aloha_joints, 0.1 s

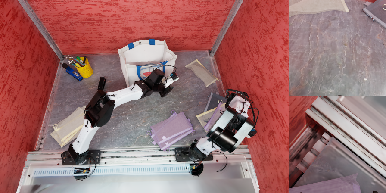R joints -42 86 52 -62 26 99, 104 -507 86, -40 -27 -88, -64 77 5, 68. L joints -50 133 104 -7 15 11, 372 -209 116, 30 -76 -58, -93 -37 1, 2. Camera -115 -40 934, 47 -1 -88, -3 -100 -1
[-0.878, 2.321, 1.811, -0.128, 0.261, 0.188, 0.02, -0.734, 1.508, 0.900, -1.084, 0.461, 1.723, 0.72]

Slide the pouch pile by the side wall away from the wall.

[-0.878, 2.321, 1.811, -0.128, 0.261, 0.188, 0.01, -0.760, 1.513, 0.713, -0.714, 0.489, 1.540, 0.71]
